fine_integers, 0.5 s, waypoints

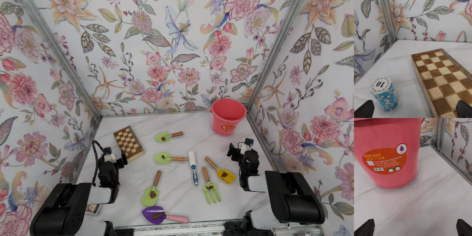R 369 -365 87, 93 -21 -30, -24 -97 -9, 94. L 365 345 102, 94 29 -21, 27 -96 -9, 94. Camera -58 -13 822, 68 -1 -73, -5 -100 -3
36934,-36481,8658,24504,-3877,18075,9400,36530,34517,10200,-22560,-2339,-18072,9400

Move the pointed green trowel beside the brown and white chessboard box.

36594,-31541,8700,26789,-573,17628,7558,36530,34517,10200,-22560,-2339,-18072,9400
